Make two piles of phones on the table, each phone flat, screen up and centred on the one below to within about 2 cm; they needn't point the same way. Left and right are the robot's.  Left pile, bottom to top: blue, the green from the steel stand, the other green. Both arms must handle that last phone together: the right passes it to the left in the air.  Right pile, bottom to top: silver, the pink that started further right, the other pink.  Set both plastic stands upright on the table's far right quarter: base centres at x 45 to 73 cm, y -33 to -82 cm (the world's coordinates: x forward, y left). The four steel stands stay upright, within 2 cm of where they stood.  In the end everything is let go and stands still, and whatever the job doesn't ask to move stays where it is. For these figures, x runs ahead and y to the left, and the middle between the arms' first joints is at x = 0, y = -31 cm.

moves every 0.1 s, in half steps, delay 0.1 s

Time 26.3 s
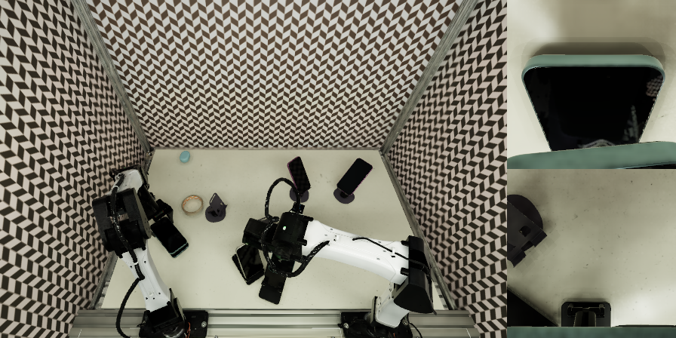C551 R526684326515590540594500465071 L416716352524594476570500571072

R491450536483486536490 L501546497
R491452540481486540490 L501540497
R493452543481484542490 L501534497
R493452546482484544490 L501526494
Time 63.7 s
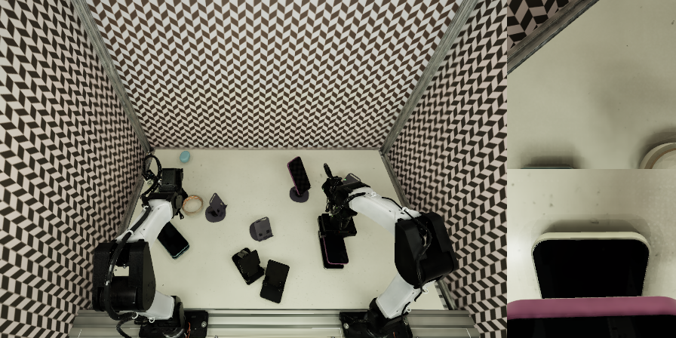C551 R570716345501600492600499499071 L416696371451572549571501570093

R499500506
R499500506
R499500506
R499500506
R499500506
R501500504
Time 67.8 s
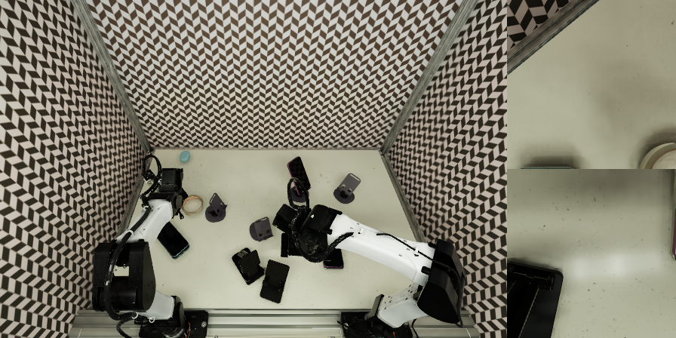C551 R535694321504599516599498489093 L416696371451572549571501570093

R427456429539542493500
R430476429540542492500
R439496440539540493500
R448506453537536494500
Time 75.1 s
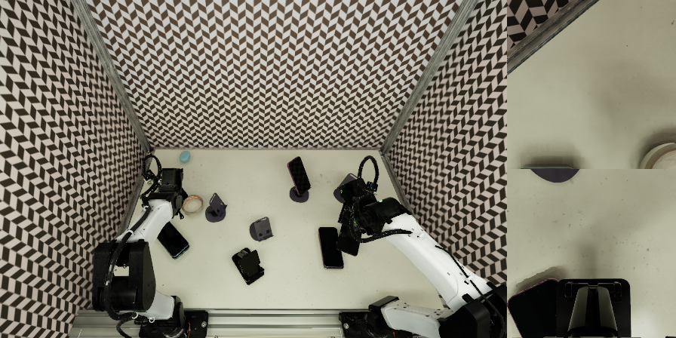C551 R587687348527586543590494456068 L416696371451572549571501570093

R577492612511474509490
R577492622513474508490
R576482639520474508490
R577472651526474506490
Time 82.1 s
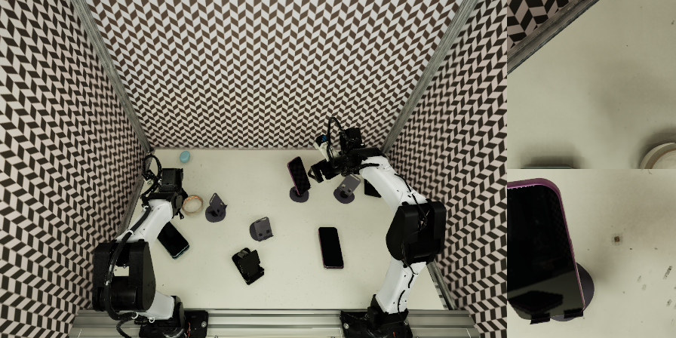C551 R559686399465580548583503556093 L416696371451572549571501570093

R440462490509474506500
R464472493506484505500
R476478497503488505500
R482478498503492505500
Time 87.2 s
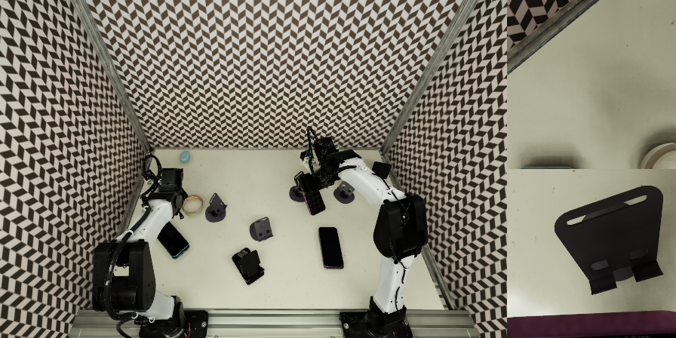C551 R551700385478594525591510541072 L416696371451572549571501570093

R555522372457534483490
R557520371457534483490
R559520370456534482490
R559518370456534482490
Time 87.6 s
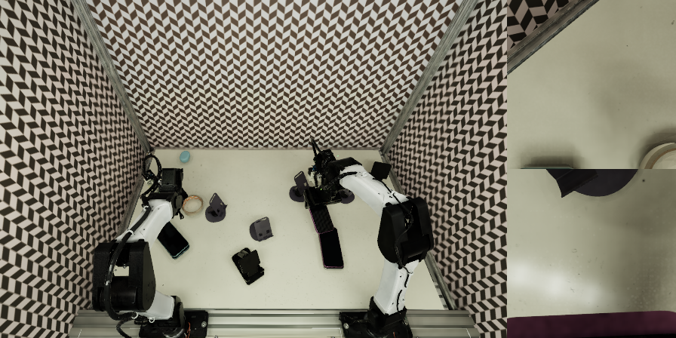C551 R558707370489599508597508524072 L416696371451572549571501570093

R560520369456534482490
R557516375457530483490
R552510384460528484490
R544498409469522487490
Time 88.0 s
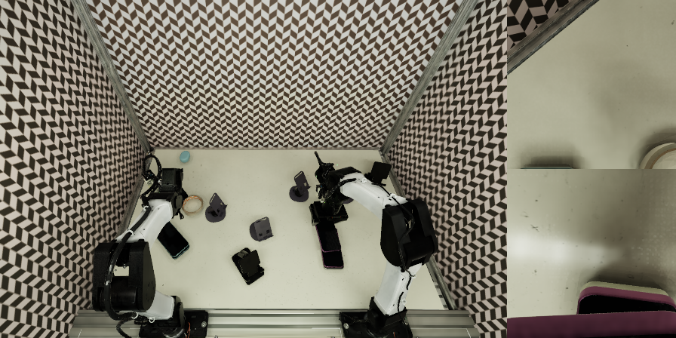C551 R564714355497600491600504509072 L416696371451572549571501570093

R535490425476518490490
R526482439481512494490
R521478449485508496490
R519476453486504497490
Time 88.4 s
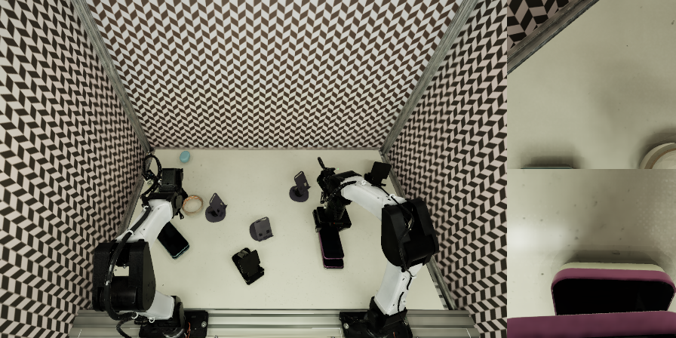C551 R567716351499599485600501501072 L416696371451572549571501570093

R519476453486502497490
R519476453486502497490
R519476453486502497490
R515478455486502497490
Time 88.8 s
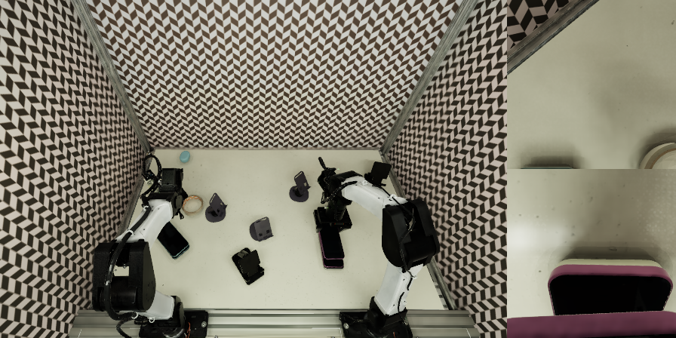C551 R568716350500599484600500500072 L416696371451572549571501570093

R512486465488500496490
R506496474489500498490
R505502482492500498490
R502502492
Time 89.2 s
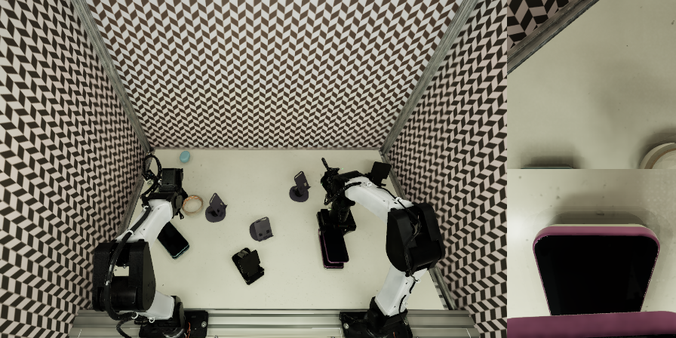C551 R569713346500598480600499499072 L416696371451572549571501570093

hold
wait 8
R498512501
R498522501
R498536501
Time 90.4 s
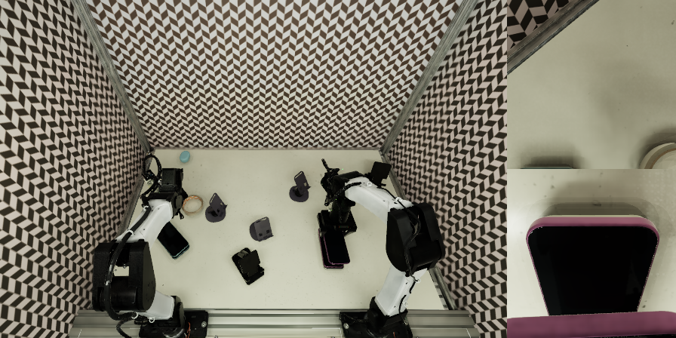C551 R569713345501598479600499499072 L416696371451572549571501570093

R500546500
R498548501
R498544504
R498532504
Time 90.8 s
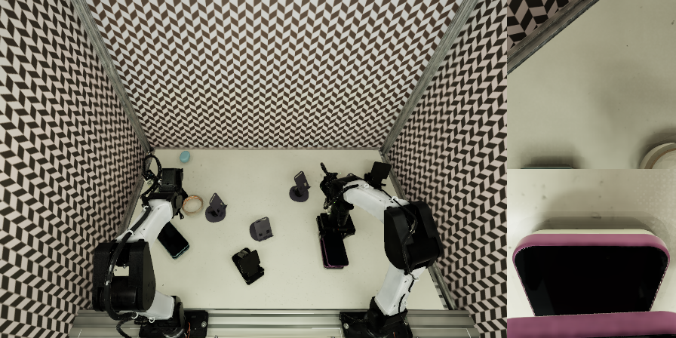C551 R570718344501598479600499499072 L416696371451572549571501570093

R498524504
R498518501
R498514501
R499514498
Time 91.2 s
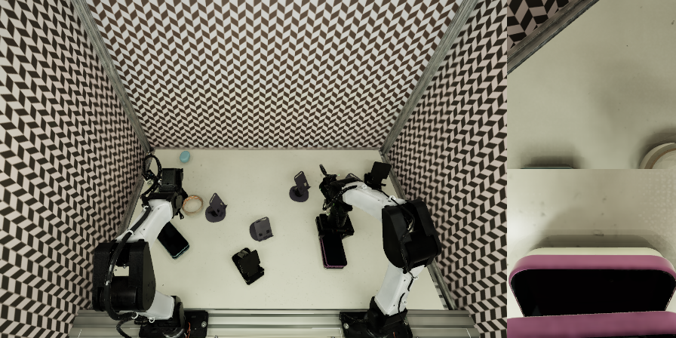C551 R569720345501598480600499499072 L416696371451572549571501570093

R499512496
R499512496497500499523
R499510496497500499523
R499506498497500499518
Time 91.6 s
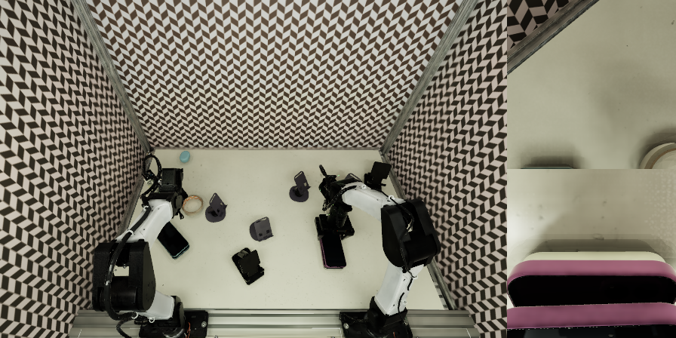C551 R570721345501598479600499499085 L416696371451572549571501570093

R499504498
hold
hold
R498488501
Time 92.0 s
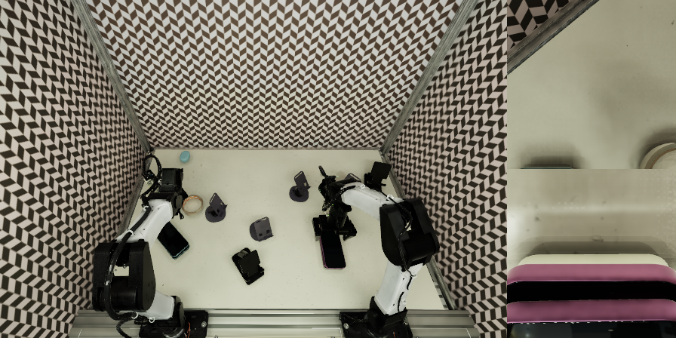C551 R570722345501598478600499499093 L416696371451572549571501570093

R498476501
R491460497506498501500
R481446496509496503500
R453438488522490507500
R425434479532486507500
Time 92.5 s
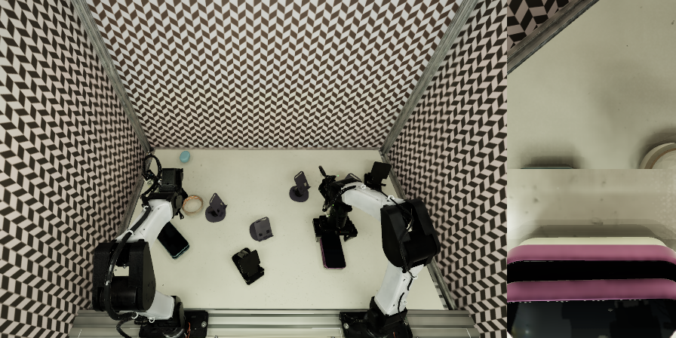C551 R569720343501598478600499500093 L416696371451572549571501570093

R403438465540480512500
R397446459542480512500
R395452463546482514500
R393452472549486515500
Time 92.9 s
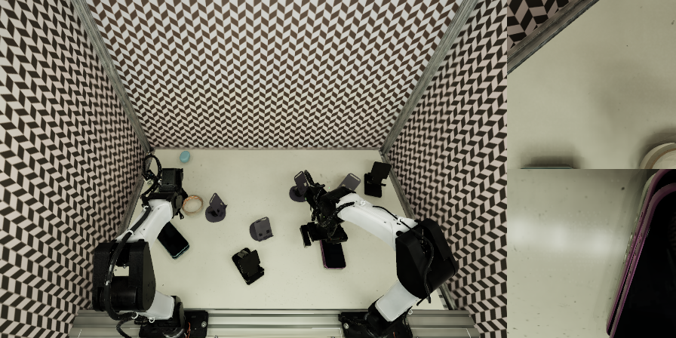C551 R554711335498600493599503515093 L416696371451572549571501570093

R391452476553486517500
R392450480556488517500
R393450479557488519500
R393446482556490522500
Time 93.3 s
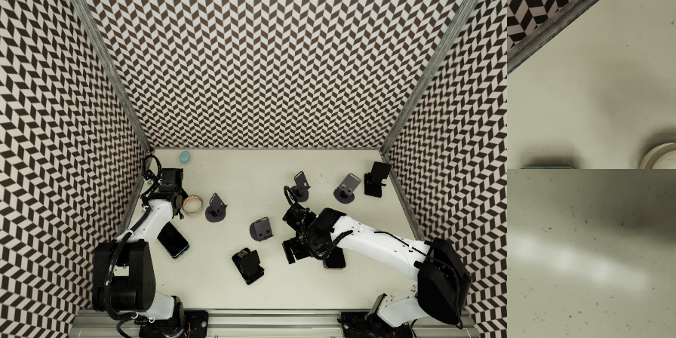C551 R537706325492599512595504531093 L416696371451572549571501570093

R391444483557490524500
R389440484557490526500
R388436482558490528500
R387432483558490531500
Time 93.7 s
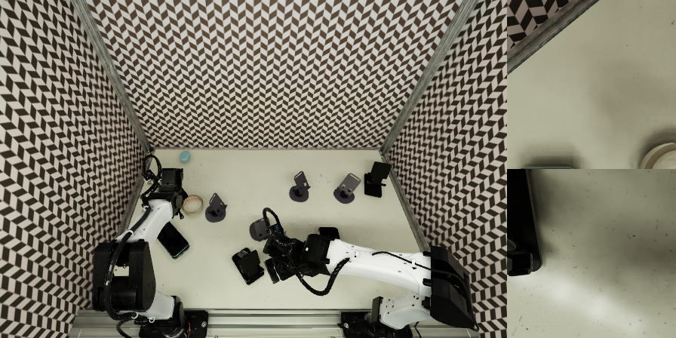C551 R521702316483594531589501545093 L416696371451572549571501570093

R393432489553492531500
R396432494548494530500
R414434506539500529500
R427436511532502529500
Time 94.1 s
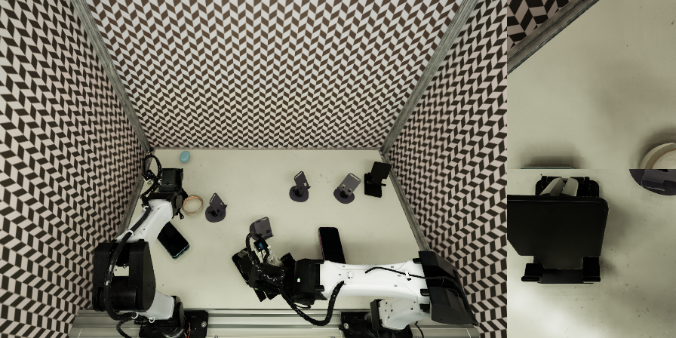C551 R509700309473585546583496555093 L416696371451572549571501570093

R449444518524506525500
R462450519519506524500
R466452518515506521500
R469454514514506520500
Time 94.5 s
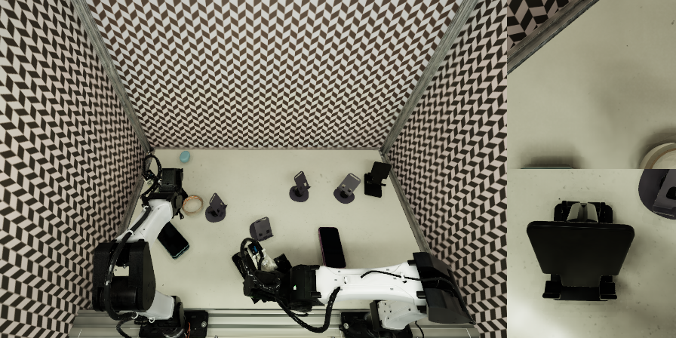C551 R505698309470581551583495556093 L416696371451572549571501570093

R470456513512506518500
R470456513511506519500
R474462511510504518500
R483474507506504513500
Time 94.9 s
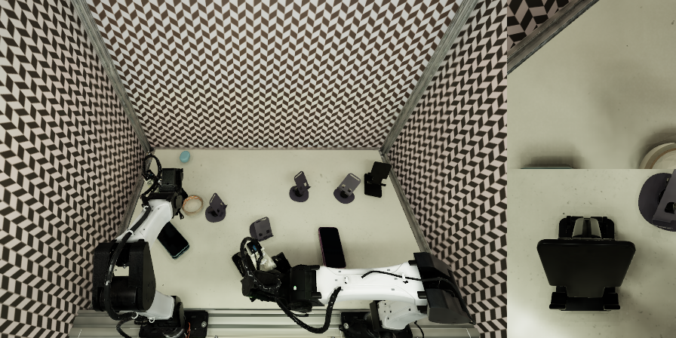C551 R503695310467578554584497555093 L416696371451572549571501570093

R492486503503502508500
R496490501
R498494501
R500494500
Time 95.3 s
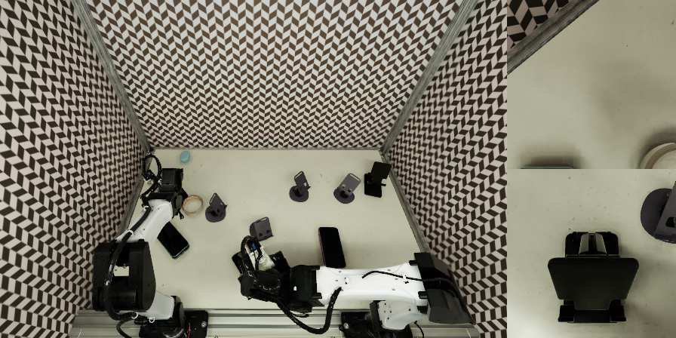C551 R501693311465575556584499553093 L416696371451572549571501570093

hold
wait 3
R494512509
R488526521
R479548534
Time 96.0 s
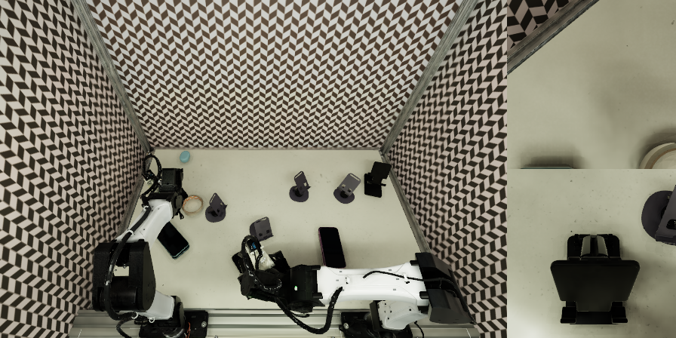C551 R500692311464574557585500553093 L416696371451572549571501570093

R477566538498498494500
R480578531498494489500
R483578521498492489500
R487570516496492491500
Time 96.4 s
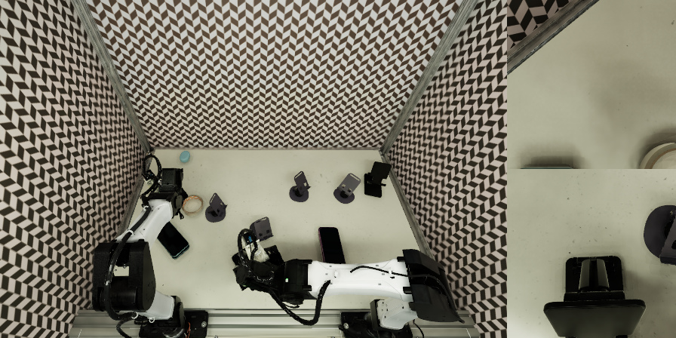C551 R497696318464573558586502551093 L416696371451572549571501570093

R490564514494492492500
R494562512494492492500
R499558506496492491500
R499556503496492491500
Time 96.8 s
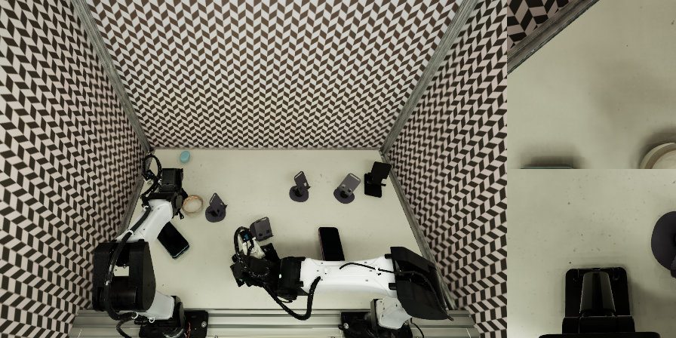C551 R494699321463572558586502552093 L416696371451572549571501570093

R501558502495494489500
R502558503495494489500
R505556504495494489500
R506552501495494489500
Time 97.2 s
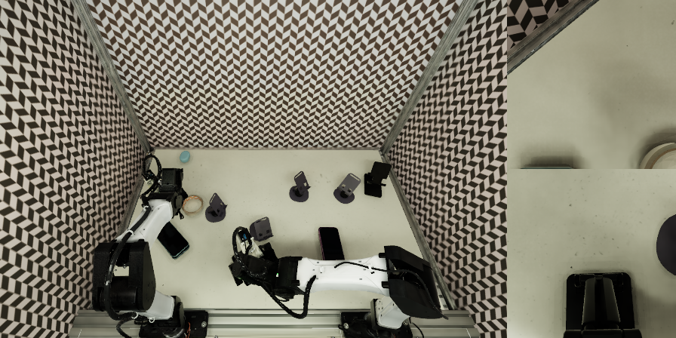C551 R493701322462572558585503552093 L416696371451572549571501570093

R507552500495494489500
R509550499494494487500
R511550498494494487500
R511548495494494487500
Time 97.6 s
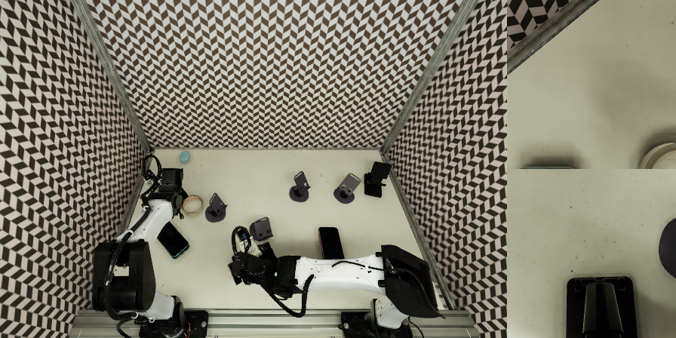C551 R492702323462572558585503552093 L416696371451572549571501570093

R511546495495494489500
R511546495495494489500
R511546495496494488500
R511542495496496488500
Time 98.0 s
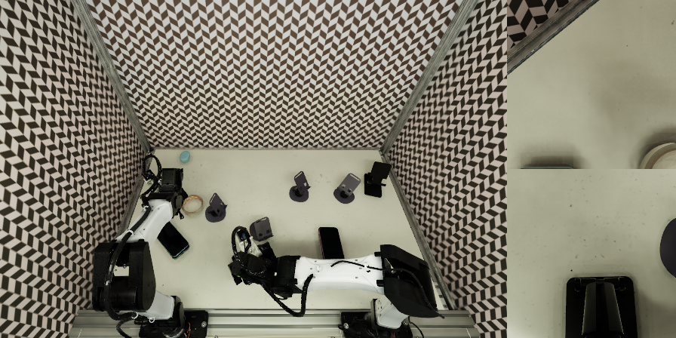C551 R492704323462573558585502553093 L416696371451572549571501570093

R507526495497496492500
R503508498
hold
hold
